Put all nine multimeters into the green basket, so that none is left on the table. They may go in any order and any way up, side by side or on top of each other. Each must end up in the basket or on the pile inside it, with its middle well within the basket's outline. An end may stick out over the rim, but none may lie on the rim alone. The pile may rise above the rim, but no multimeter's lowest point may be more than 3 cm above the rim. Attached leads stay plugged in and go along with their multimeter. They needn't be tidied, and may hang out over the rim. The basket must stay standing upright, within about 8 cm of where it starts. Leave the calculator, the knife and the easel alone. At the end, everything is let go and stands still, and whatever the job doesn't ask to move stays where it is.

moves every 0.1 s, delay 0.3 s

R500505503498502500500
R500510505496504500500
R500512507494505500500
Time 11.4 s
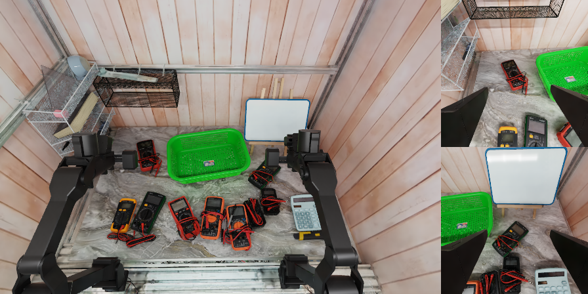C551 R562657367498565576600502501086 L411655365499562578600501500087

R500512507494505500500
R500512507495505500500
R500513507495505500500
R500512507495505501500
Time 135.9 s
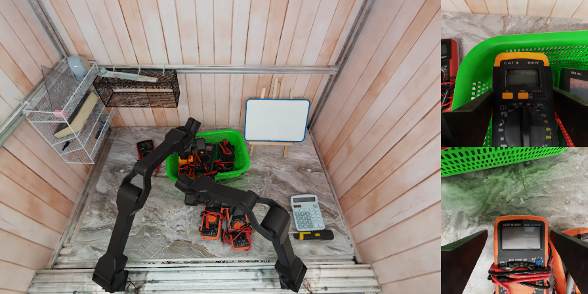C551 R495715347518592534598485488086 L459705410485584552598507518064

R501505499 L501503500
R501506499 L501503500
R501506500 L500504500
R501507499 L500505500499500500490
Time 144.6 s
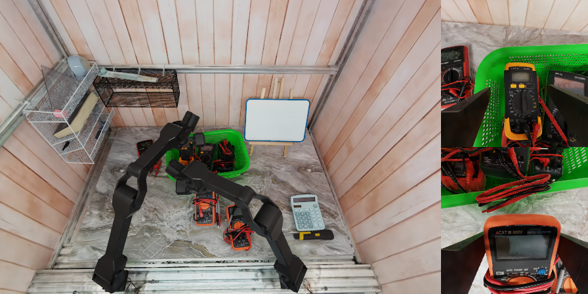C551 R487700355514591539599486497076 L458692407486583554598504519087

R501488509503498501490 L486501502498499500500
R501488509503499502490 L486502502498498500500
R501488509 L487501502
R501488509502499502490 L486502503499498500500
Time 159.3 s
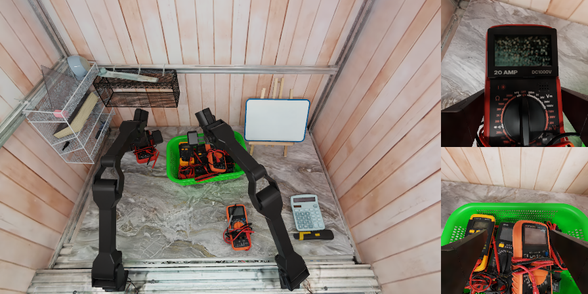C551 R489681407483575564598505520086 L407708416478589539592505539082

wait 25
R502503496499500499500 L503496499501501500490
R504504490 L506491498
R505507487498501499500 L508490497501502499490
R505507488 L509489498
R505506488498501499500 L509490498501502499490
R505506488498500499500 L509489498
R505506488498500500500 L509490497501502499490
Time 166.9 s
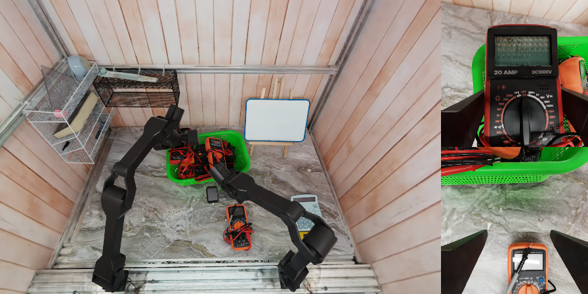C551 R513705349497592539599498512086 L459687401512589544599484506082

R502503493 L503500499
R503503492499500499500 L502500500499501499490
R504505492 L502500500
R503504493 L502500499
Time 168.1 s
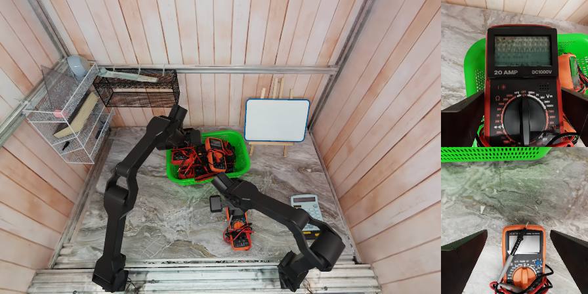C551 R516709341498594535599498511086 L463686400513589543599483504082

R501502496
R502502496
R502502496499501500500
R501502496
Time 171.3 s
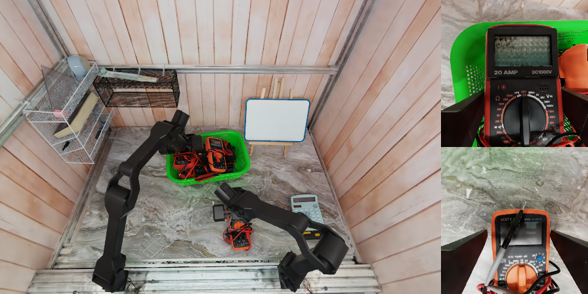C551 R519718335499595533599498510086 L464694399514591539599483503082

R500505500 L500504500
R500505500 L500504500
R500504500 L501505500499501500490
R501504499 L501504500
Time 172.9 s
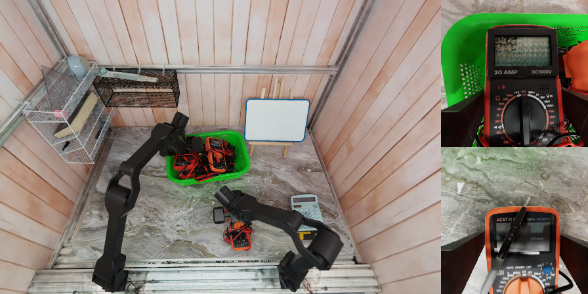C551 R519723335499595532599498510086 L464698400516592537598482503082

L499505500
L500505499
L500504499
L500505499
L500504500
L500504499
L500504500
L500505499
L500504499
L500505499
L500504500
L500504499
R500500500500499500460 L500504500499500501514
R500500500501499500460 L500504499499500501505
R501500500500500499460 L500503500499500501505
R501500499500500500460 L499504500
R500500500500500500460 L500494499
L499487498
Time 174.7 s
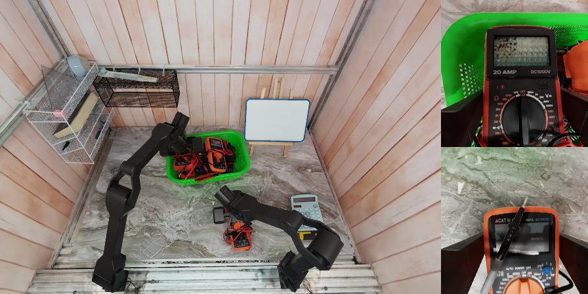C551 R519723335499594533599498511076 L464700399516592535598482503086

R500494500 L500484498
R500490500 L501483499
R499487500 L501483498
R499486501 L501485497502500500500
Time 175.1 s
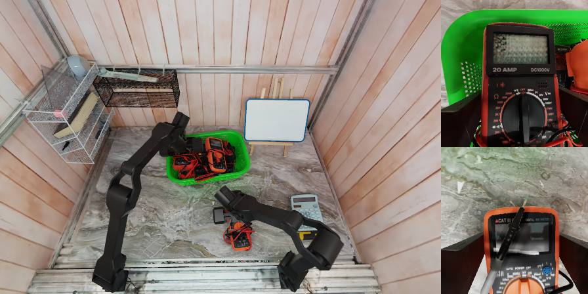C551 R519723335499595532599497511076 L463697399515593535599483503086

R500486501 L501485498503500501500
R500486501 L501484498503500502500
R499486500 L501484498503499502500
R499486500 L501484497504499502500
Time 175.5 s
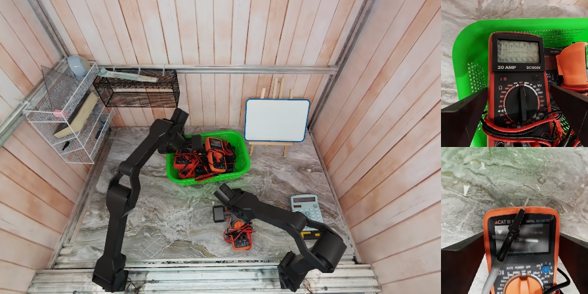C551 R519718335499595532599497511076 L463692398514592537599484503086

R500486500502500501490 L501484497505499503500
R500486501 L500485497505499503500
R500486501 L501485497504500503500
R499487500502500500490 L501485497504500503500
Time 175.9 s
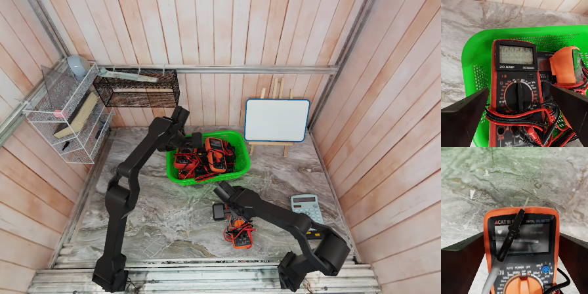C551 R519713335499594533599497511076 L463686397510591541599487503086

R500490500 L501490498503500502500
R500493500 L500496499
R500494501
R500495501
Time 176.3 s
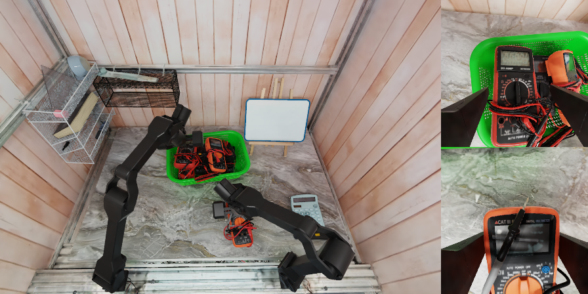C551 R519709335499594535599497511076 L464681397507589546599490503086

R500495501
R499495500
R499496500
R500498501
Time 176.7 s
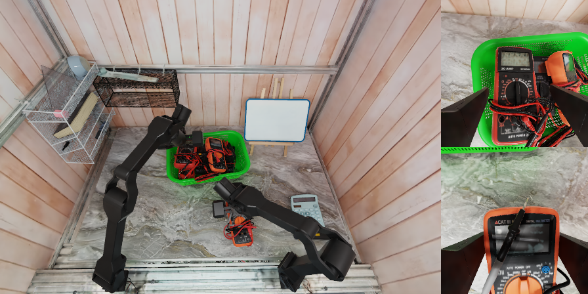C551 R519707335499594535599497510076 L463681396507588546600491503086

hold
hold
hold
hold
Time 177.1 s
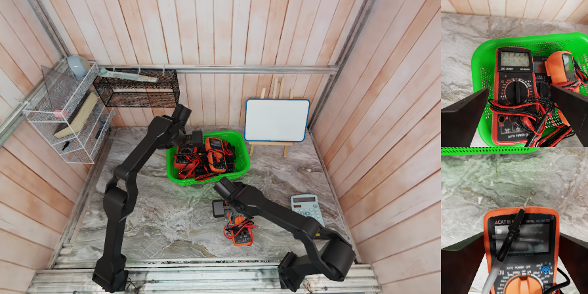C551 R519706335499594535599497510076 L464681396507588546600491503086

R500497505501500501490 L495501498
R500494510 L490501495501500500500
R499492513502500501490 L487501494
R499492513502500501490 L487501494501500501500
R499493512502500501490 L487501494502500502500
R499492513 L487502495
R500493513501499501490 L486502494
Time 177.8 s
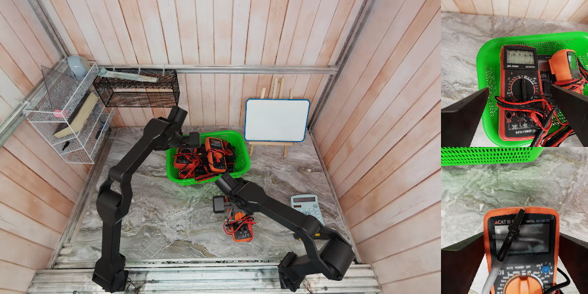C551 R519704339498593537599498510076 L460681395507588547600491503086

R499493513501499502490 L486501494501500501500
R499493513 L487501494
R499493513501500501490 L487501494502500501500
R499492513502500502490 L487501494
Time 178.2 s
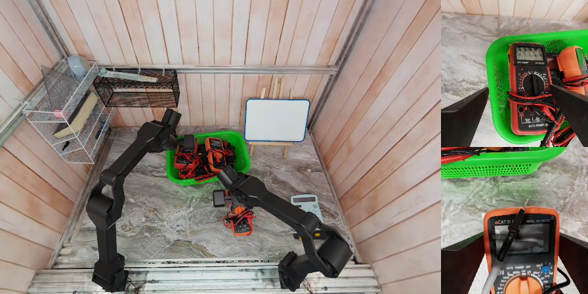C551 R518701345496592539599500511076 L454681392505587549600492503086

R500493512 L487502494
R500492512502500501490 L487501494501500501500
R499492513 L487501494
R500493513501500501490 L487501494502500501500
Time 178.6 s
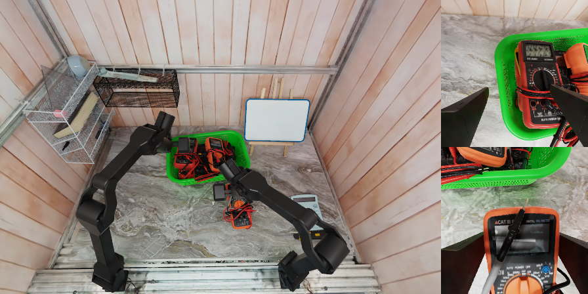C551 R518698349494592540599502511076 L449681390504586550600493503086

R499493513502499502490 L487502494
R500493512 L487502494501500501500
R499492512501500501490 L487501495501500502500
R499492513502500502490 L487501495
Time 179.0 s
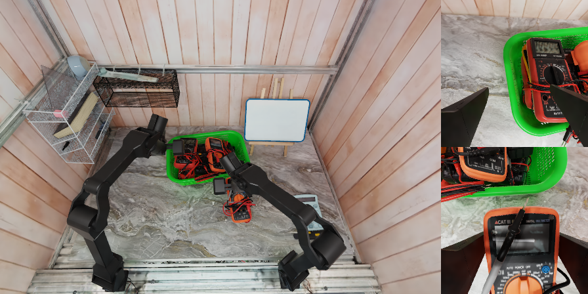C551 R518696354493591542599503511076 L444682388504585552600494503086

R499493513 L487501494502500501500
R499492513 L487501494
R500492512501500501490 L487501494
R499493512502500502490 L487502494501500501500
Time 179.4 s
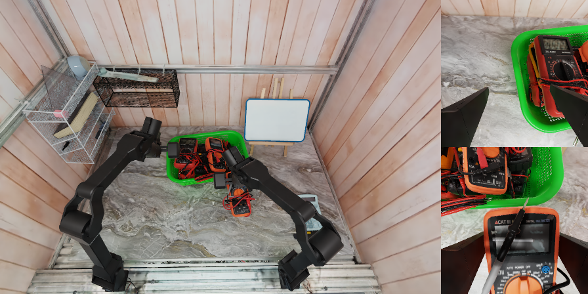C551 R518693359491590543599505511076 L439682385502585553600496503086

R500493513 L487501494
R500492513 L487501494502501501500
R499491513502500501490 L487501494
R499492513 L487501494502500501500
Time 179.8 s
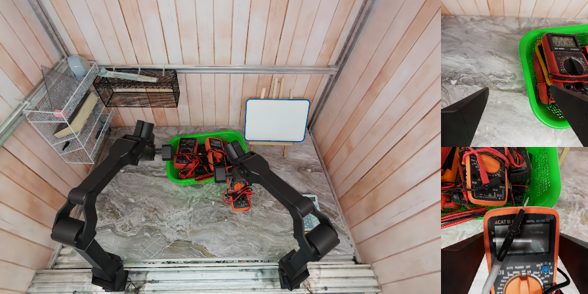C551 R517690365489589545599507511076 L433682383501583555600497503086

R499492513502500502490 L487502494
R499492513 L487501494501500501500
R500493512501500501490 L487501494
R500492513501499502490 L487501494501500501500
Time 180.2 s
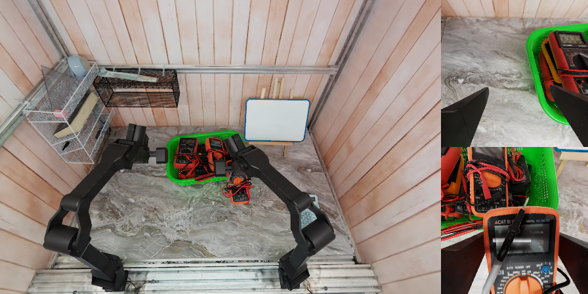C551 R517687369488588546599507511076 L429682381501582557600498502086

R500492512501499502490 L487501494502500501500
R499492512502500501490 L489501495
R498492513 L491501495501500501500
R500493513501500501490 L493501497
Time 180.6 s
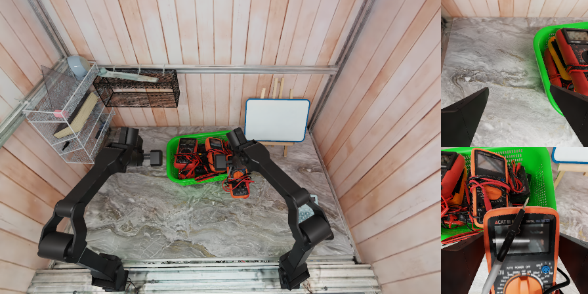C551 R517685375486587548599510512076 L423683378500582558600499502086

R500492513501500502490 L495501498
R500491512 L496500498
R499493512502499501490 L497500498
R499493512 L496500498
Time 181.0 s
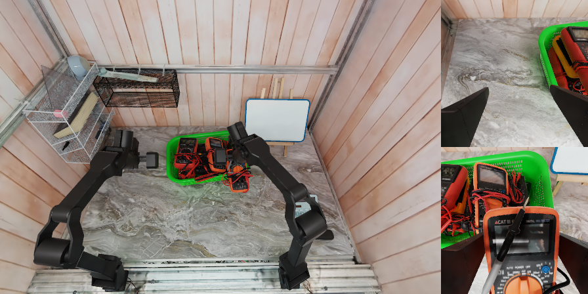C551 R517682380484586549599511512076 L420683377499581559600500502086

R499493513501500502490 L495501498501500501500
R499491513502500502490 L496501498
R500492513 L496501498
R500492513501500501490 L496500498
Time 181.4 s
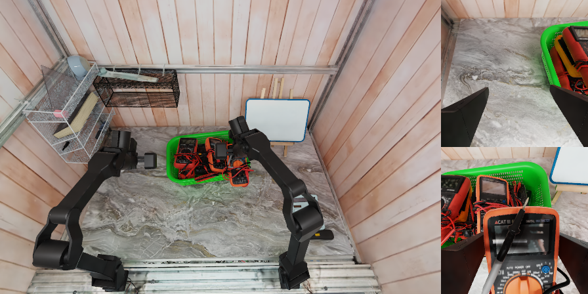C551 R517679385483585551598512513076 L418683376499580559600500502086

R500491513501500502490 L496501498
R499493512502500502490 L496500498
R499494513 L496501498
R500495514501500501490 L496500498
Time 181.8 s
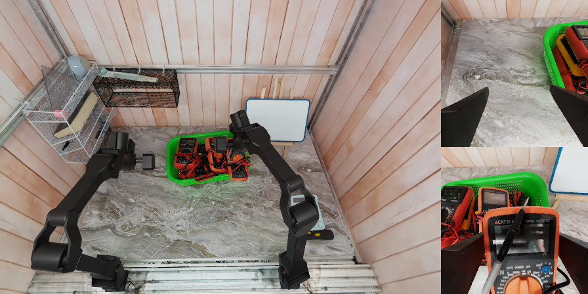C551 R517677390482583552598514512076 L417683375498580560600501502086

R499494514502500502490 L496500498501501501500
R500496514 L496500498
R499496514502500501490 L496501498
R500496514502500502490 L498500499
